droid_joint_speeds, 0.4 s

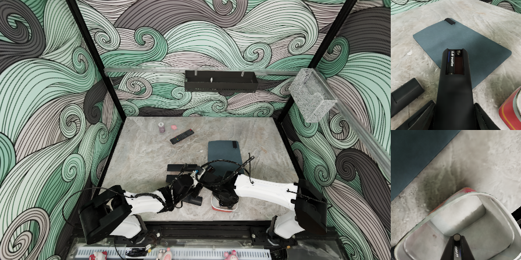R joints 62 92 60 -61 8 106, 142 -88 77, 11 -10 -99, -69 -72 0, 9. L joints -54 80 23 25 -9 -5, 232 27 90, 62 -59 -51, -69 -73 0, 44. Camera -119 64 901, 64 -1 -77, 1 -100 2

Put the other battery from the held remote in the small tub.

[0.00, -0.01, -0.14, 0.13, 0.00, 0.00, 0.97, 0.00, 0.00, 0.00, 0.00, 0.00, 0.00, 1.00]
